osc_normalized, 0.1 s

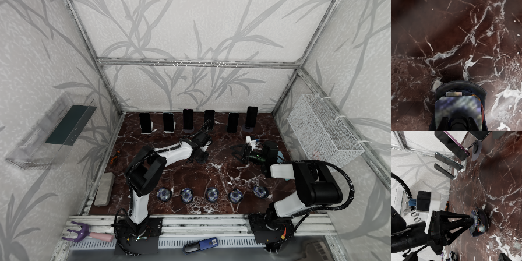R 325 -166 120, 50 84 -21, 7 -29 -96, 73. L 339 3 50, 34 -28 -90, -63 -78 0, 19. Camera -122 76 854, 63 -5 -78, -4 -100 3

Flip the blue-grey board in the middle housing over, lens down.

[0.000, 0.000, 0.000, 0.000, 0.000, 0.000, -0.51, 0.004, -0.004, 0.037, -0.007, -0.009, 0.000, 0.86]
